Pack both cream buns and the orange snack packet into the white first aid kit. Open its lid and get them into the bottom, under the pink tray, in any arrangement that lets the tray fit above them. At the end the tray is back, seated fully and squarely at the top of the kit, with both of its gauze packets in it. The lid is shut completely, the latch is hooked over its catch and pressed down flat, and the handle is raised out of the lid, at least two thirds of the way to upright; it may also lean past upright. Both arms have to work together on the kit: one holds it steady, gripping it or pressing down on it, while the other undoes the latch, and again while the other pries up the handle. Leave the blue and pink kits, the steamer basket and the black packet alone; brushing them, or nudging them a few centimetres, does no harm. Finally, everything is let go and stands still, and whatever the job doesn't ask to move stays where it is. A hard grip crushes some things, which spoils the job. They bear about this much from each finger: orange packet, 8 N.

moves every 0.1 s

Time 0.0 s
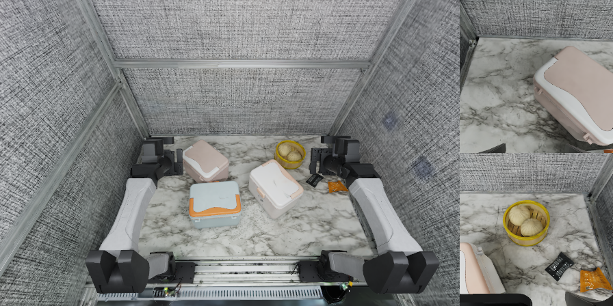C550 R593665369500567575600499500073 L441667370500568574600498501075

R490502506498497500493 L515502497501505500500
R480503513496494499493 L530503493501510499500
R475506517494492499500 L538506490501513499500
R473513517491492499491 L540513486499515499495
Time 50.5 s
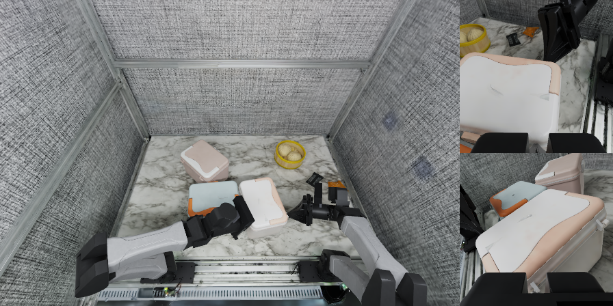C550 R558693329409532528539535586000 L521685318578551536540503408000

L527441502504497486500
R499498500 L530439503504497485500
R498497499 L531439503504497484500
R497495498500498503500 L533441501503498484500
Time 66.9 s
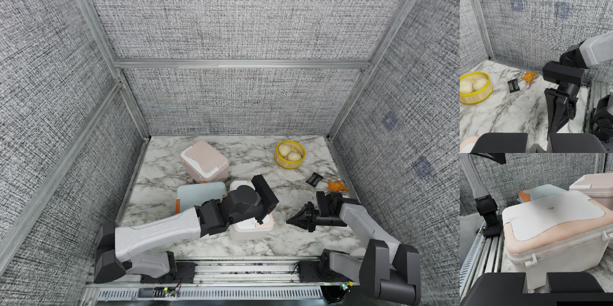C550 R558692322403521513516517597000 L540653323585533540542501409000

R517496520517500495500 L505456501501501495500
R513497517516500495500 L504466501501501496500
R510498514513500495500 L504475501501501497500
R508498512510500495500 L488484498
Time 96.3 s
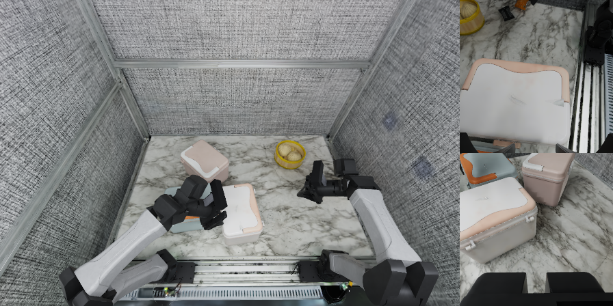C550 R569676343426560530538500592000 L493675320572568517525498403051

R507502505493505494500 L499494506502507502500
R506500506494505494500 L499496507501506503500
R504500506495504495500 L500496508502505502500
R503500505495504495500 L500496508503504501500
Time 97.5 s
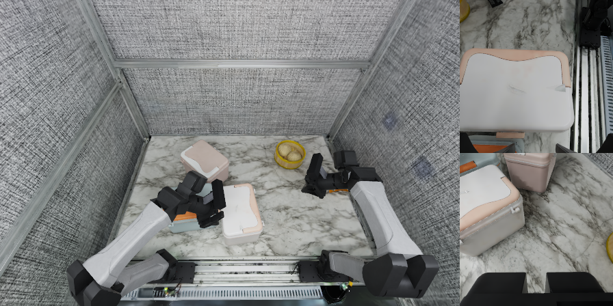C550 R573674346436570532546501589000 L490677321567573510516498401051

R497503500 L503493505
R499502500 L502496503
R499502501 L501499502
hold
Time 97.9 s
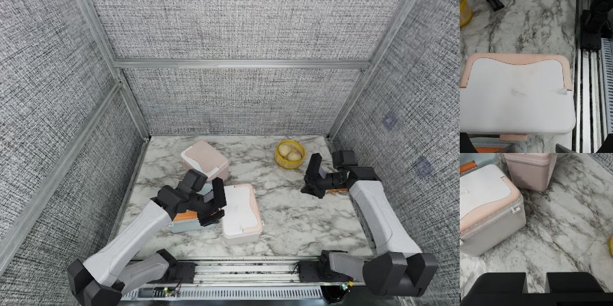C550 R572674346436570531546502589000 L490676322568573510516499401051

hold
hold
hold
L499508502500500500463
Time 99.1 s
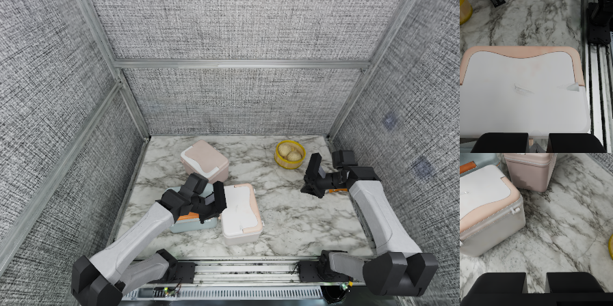C550 R572674347436570532546502589000 L491684325568572512515502401000

L510511496497500500500
L516512498496500501500
L520513499494499503500
L521512502495498503500
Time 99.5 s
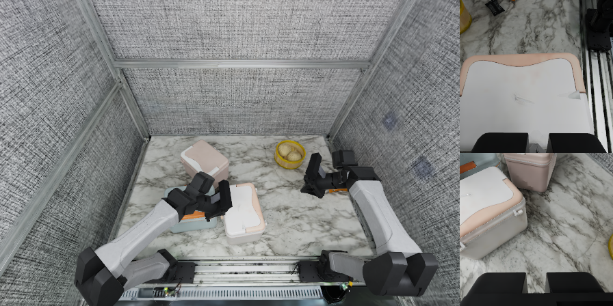C550 R572674347436570532546502589000 L497684327570570511513503401000

L522512504495497503500
L521512504495497503500
L522511505495497504500
L522511505496497504500
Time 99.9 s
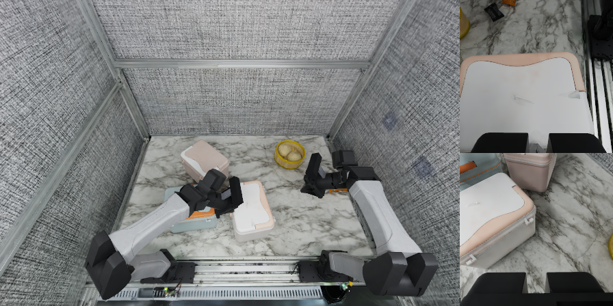C550 R572674347436570532546502589000 L506684330570571511513502401000

L522512506496497504500
L520512505496497503500
L517512504496497503500
L513513502496497504500
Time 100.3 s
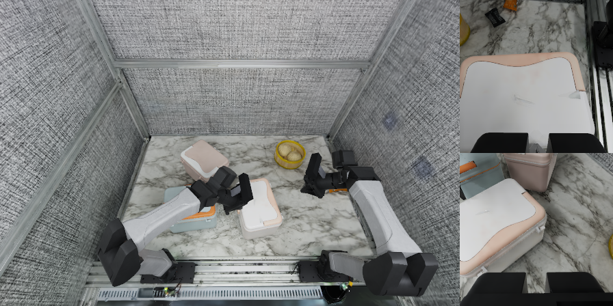C550 R572674346436570532546502589000 L514684333570571511513502401000

L507512500497497504500
L506513500497497503500
L506512500497498503500
L507513500497498503500
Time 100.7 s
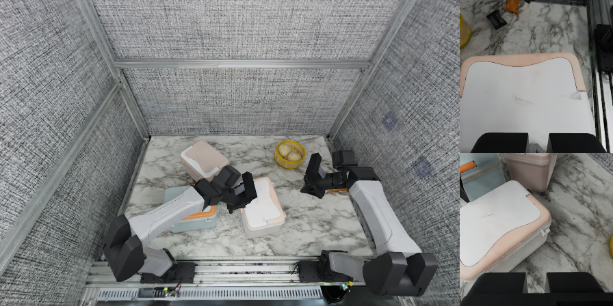C550 R572674346436570531546502589000 L517684334570570511514502401000

L507513499497498504500
L506513499496498504500
L506513500496498504500
L504513498496499503500
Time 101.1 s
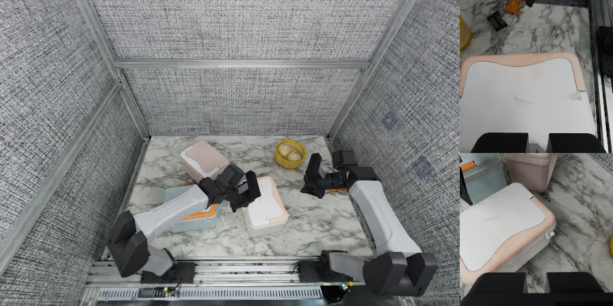C550 R572674346436570531546502589000 L519684335570571512515502401000

L501513497497499503500
L499513496497499503500
L499513496497499503500
L499513496497499503500
L499513496497499503500
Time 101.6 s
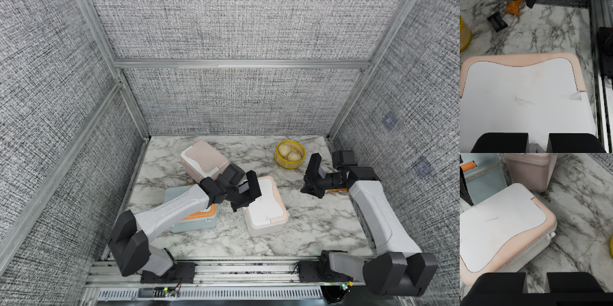C550 R572674346436570531546502589000 L520684335570571512515502401000

L499513496497499504500
L498512496497499504500
L497512496497499503500
L497512496497499503500
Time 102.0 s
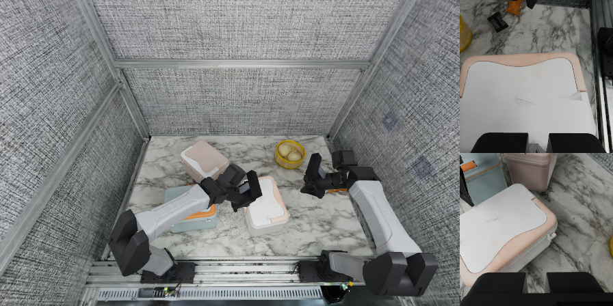C550 R572674346436570531546502589000 L520684335570571512515502401000

L497512496497499503500
L490506496497499503500
L484500495497500503500
L483504492497498503500
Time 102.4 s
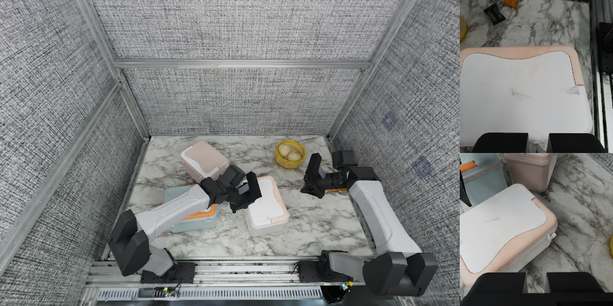C550 R572674346436570531546502589000 L518685333567574510515499401000

L489504492500497500500
L492507490501496499500
L493506489501494498500
L496499491502496497500
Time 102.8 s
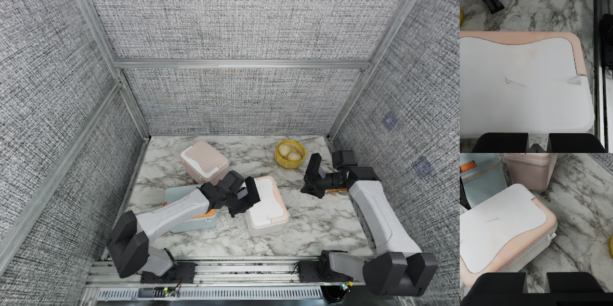C550 R572674346436570531546502589000 L516691331565575511518498402000

L496494494501497497500
L502491499502498497500
L509489501502498497500
L515490503502499497500
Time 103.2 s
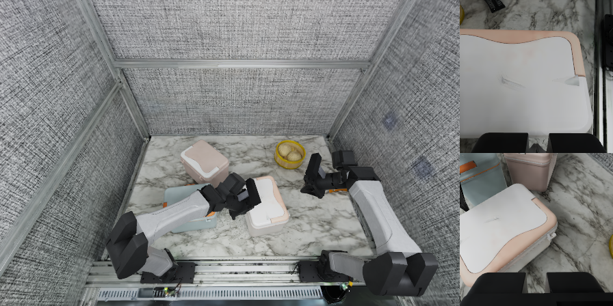C550 R572674346436570531546502589000 L517691330565575512520498402000

L520490507502499497500
L524488512502499497500
L526488514502499497500
L526489515502499497500
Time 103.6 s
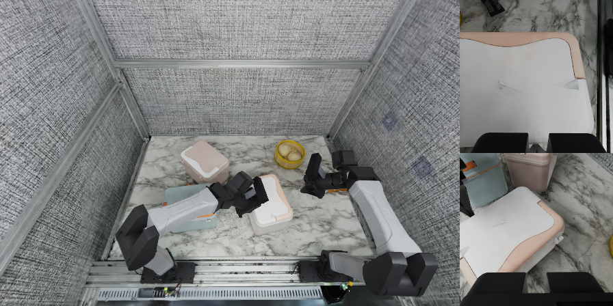C550 R572674346436570531546502589000 L524692333565575512520498402000

L526488515502499497500
L526488514502499497500
L527489514502499497500
L526489514502499497500
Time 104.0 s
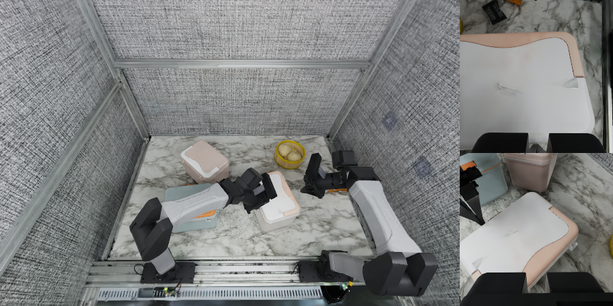C550 R572674346436570531546502589000 L532692336565575512520498402000

L526489514502499497500
L526489515502499497500
L526489514502500497500
L518489511502500497500
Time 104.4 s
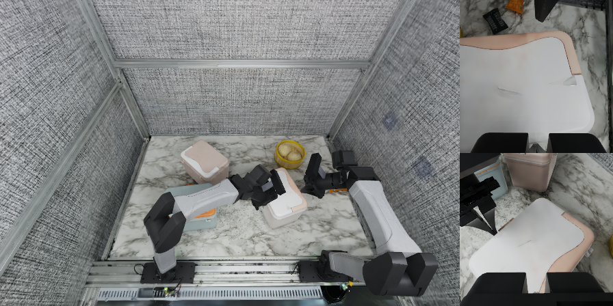C550 R572674346436570531546502589000 L540692340565575512520498402000

L509489506501500497500
L497487502
L490484500
L483482499
L478480497502500498500
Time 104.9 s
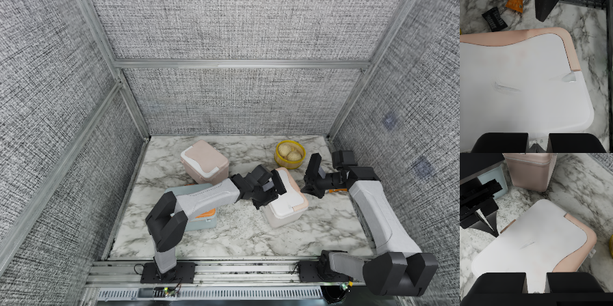C550 R572674346436570531546502589000 L539692340564576512520498402000

L475478503504498490525
L477478509506496482525
L481482507505497485519
L482486503502498487523
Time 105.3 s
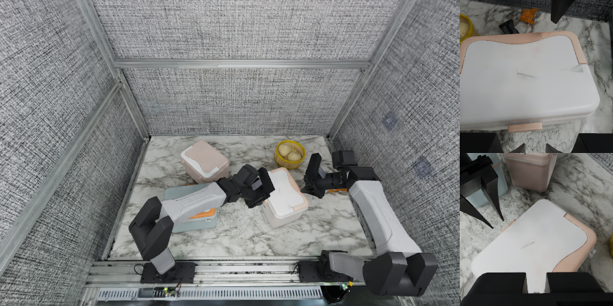C550 R572674346436570531546502589000 L534690343572566519524501403031

L487487501502498486524
L485486502502498485512
L487486500501499489500
L489485499501499490525
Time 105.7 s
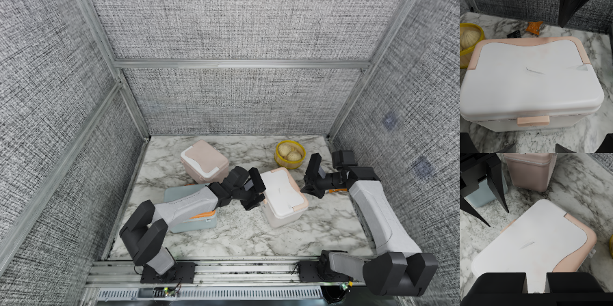C550 R572674346436570531546502589000 L531690345578558523527501404056

L490485500502499489524
L488486501502498488512
L487486501502498488500
L488487500501499489500
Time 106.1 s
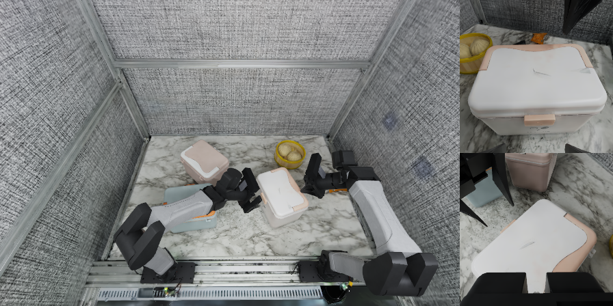C550 R572674346436570531546502589000 L529689346583549527530501405074

L491487498500500492500
L494487497500501495500
L496486496501501496500
L496486497501501496500
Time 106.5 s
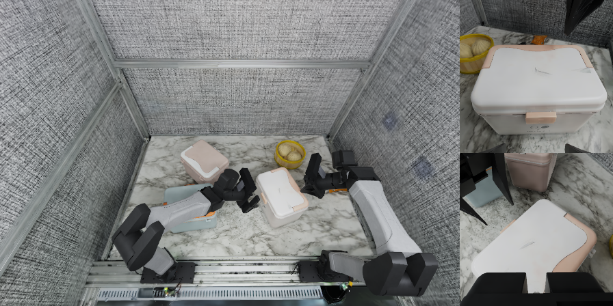C550 R572674346436570531546502589000 L528690346584548527531499405074

L495486497501501496500
L495486497501501496500
L496488498501500497500
L498494499
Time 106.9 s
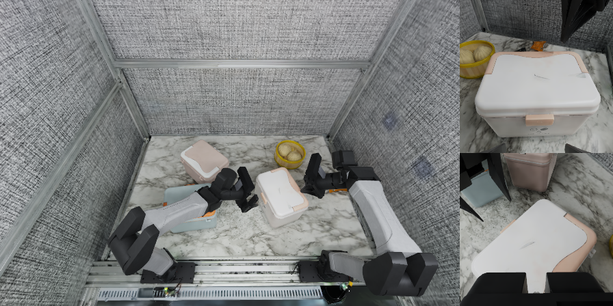C550 R572674346436570531546502589000 L527686346586544527530500405074

hold
L499502500
hold
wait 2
R502507496
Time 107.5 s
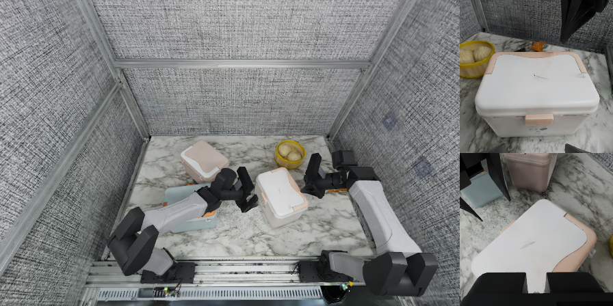C550 R572675346436570531546502589000 L527686346586544527530499405074

R504514493
R506518489500501500500 L506509500499499502500
R507515490 L512517500499498505500
R506507494504501500500 L512517501499497505500
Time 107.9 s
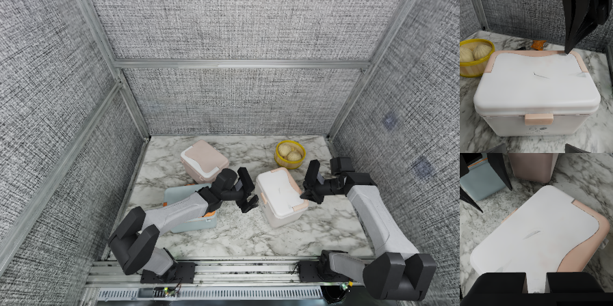C550 R573682343437572529547505588000 L528688345585546527531499405074

R505505496504500500500 L515519503499497506500
R505505498504500501500 L517514505499496505500
R505507497 L518511506500497504500
R506510496 L518505508501497502500
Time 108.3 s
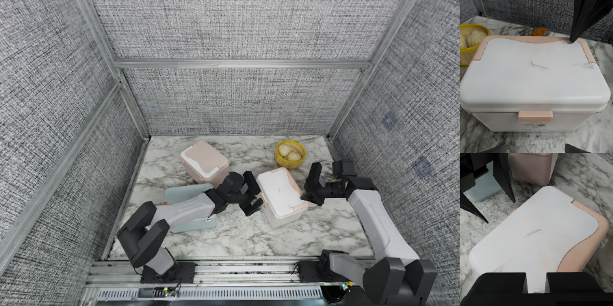C550 R574682343435569533547502588000 L530694345581552527533498406074

R507513495 L517501509
R508516494 L518499509
R508517494497500497500 L516498508
R507516494496500496500 L516497508
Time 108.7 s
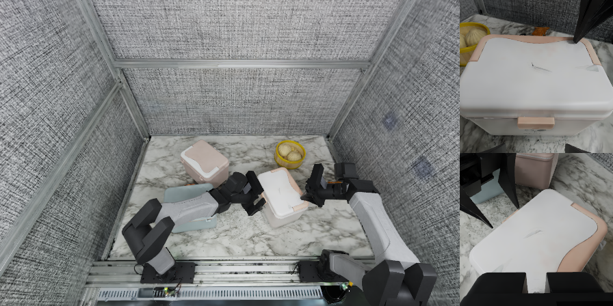C550 R574682343433566534546500589000 L533695346581552528534498406074

R507516494496500496500 L517498508
R507516495496501496500 L518498507
R507516494495501496500 L517498506
R507516494495501496500 L514498505
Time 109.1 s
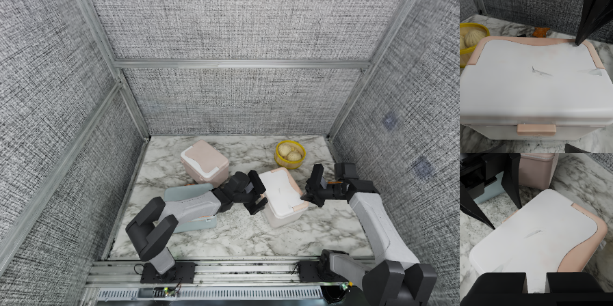C550 R574682343433566534546500589000 L535696346581552528534498406074

R507516494495501496500 L512497505
R507516495495501496500 L511497505
R507516495495501496500 L511497505
R508516494495501496500 L511497505
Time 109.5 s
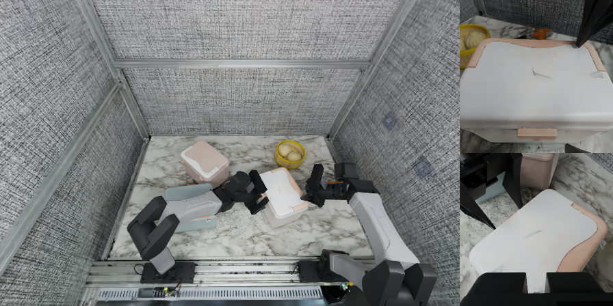C550 R574682343433566534546500589000 L536695347581552528534498406074

R508516494495501496500 L508497503
R507516495495501496500 L504499502
R507516495495501496500 L502499501
R507516494495501496500
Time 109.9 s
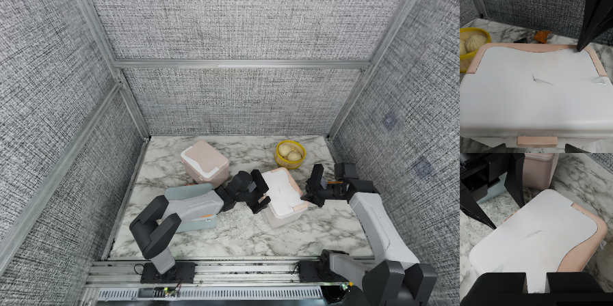C550 R574682343433566534546500589000 L537695348581551529534499406074

R507516494495501496500
R507516495495501496500
R507516494495501496500
R508516494495501496500
R508516495495501496500 L502502500500500500494
R507516494495501496500 L503503500500500500494
R507516494495501496500 L503502500500500501488
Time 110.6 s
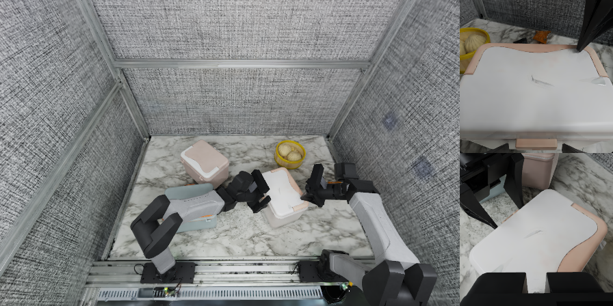C550 R574682343433566534546500589000 L538695348581552529534499406063

R507516494495501496500 L501501500500500500489
R507516494495501496500
R507516494495501496500
R507516494495501496500
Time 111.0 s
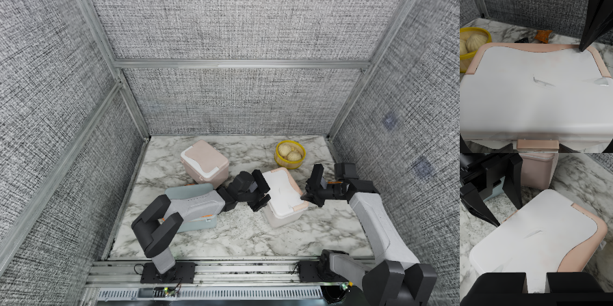C550 R574682343433566534546500589000 L538696348580552530535500406056

R507516494495501496500
R507516494495501496500
R508516494495501496500 L500500499500500500494
R508516494495501496500 L500500499500500500494
R507516494495501496500 L499500500500500500488
R507516494495501496500 L499500501500500500488
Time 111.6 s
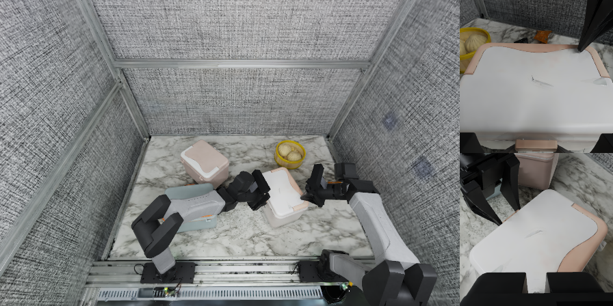C550 R574682343433566535546500589000 L538695348580552530535500406043

R507516494495501496500 L499500500500500500488
R507516494495501496500 L499500500500500500494
R507516494495501496500 L500500500500500500488
R507516494495501496500 L500500499500500500494
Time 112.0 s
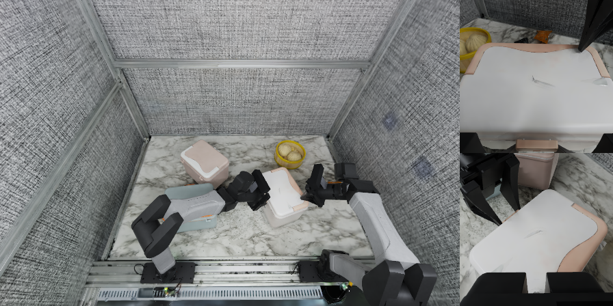C550 R574682343433566535546500589000 L538695348580552530535500406042

R507516494495501496500 L500500499500500500494
R507516494495501496500 L498500499497500508494
R507516494495501496500 L497500499494500515504
R507516494495501496500 L498499499493500519500
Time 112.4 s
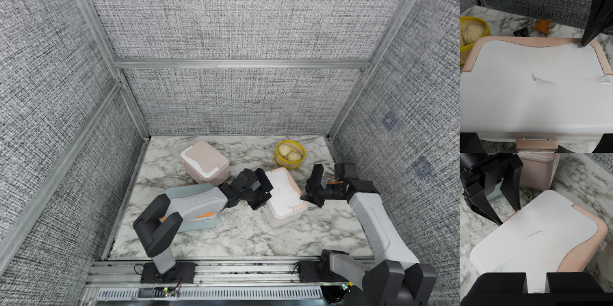C550 R573682343433566534545500589000 L537695348574562527535500406042

R509516495495501495500 L499499500493500519500
R509516495495502495500 L500499500493500519500
R509516495495501495500 L500498500493500519500
R509516495495501495500 L501498500493500520500
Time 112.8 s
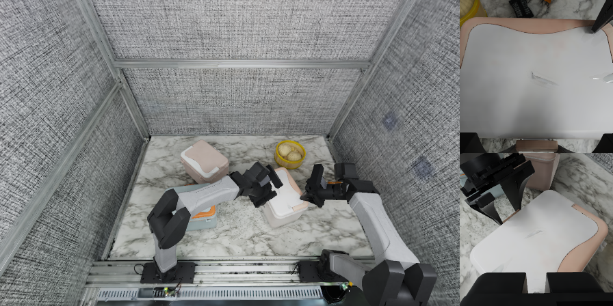C550 R573682343433565534545500589000 L536695347556580521534500406042

R509516495495501495500 L501498500493500520500
R509516495495501495500 L502499501495500512500
R509516495495501495500 L503500501498500505500
R509516495495501495500 L503500501
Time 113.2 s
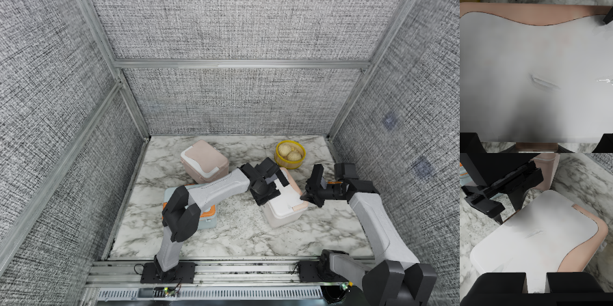C550 R573682343433565534545500589000 L535694347544588516534500406042

R509516495495501495500 L503500501
R509516495495501495500 L503500501
R509516495495502495500 L503500501
R509516495495502495500 L503500501
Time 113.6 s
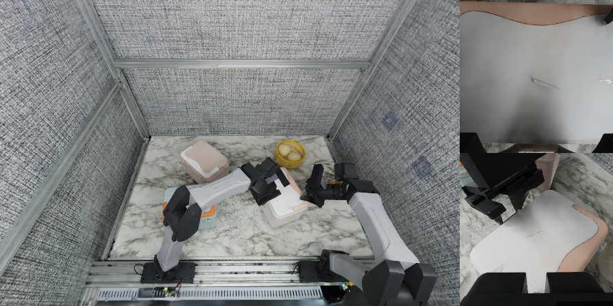C550 R573682343433565534545500589000 L535694347543589516534500406042

R509516495495502495500 L503500501
R509516495495501495500 L502499500
R509516495495501495500 L502499500
R509516495495502495500 L502499500
R509516495495502495500 L502499500
R509516495495502495500
R509516495495502495500
R509516495495502495500
R509516495495502495500
R509516495495502495500 L500494499
R509516495495502495500 L498488499
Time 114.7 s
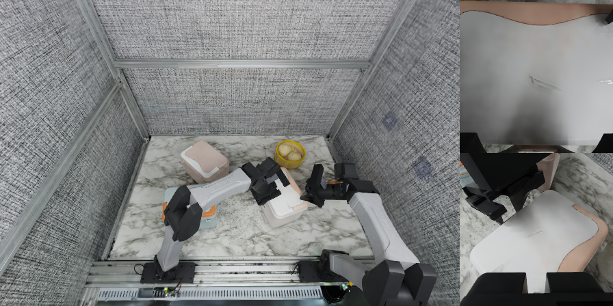C550 R573682343433565534545500589000 L535695347542589516534500406042

R509516495495502495500 L500483499501500497500
R509516495495502495500 L502477500502500494500
R509516495495502495500 L502479500502500494500
R509516495495502495500 L502479500502500494500
R509516494495502495500 L502479500502500494500
R509516494495502495500 L502479500502500494500
R509516495495502495500 L502479500502500494500
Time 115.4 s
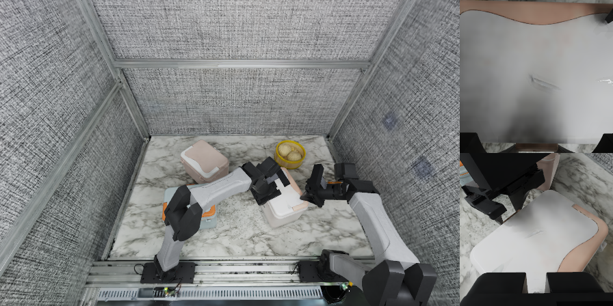C550 R573682343433565534545500589000 L535694347542589516534500406042

R509516495495502495500 L502479499502500494500
R509516494495502495500 L502480499501500495500
R508516494494501495500 L502484499501500496500
R507516494494501496500 L502491499
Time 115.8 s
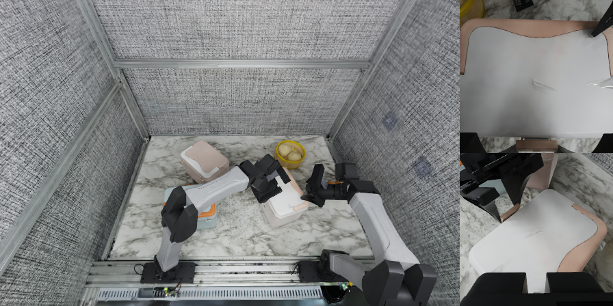C550 R574682343433566535546499589000 L537689348547587517534500406042

R507516494494501496500 L498499498
R507516494495501496500 L496501498
R507516494494501496500 L497501498
R507517494494501496500 L497501498501500496500
R507516494494501496500 L497501498503500490500
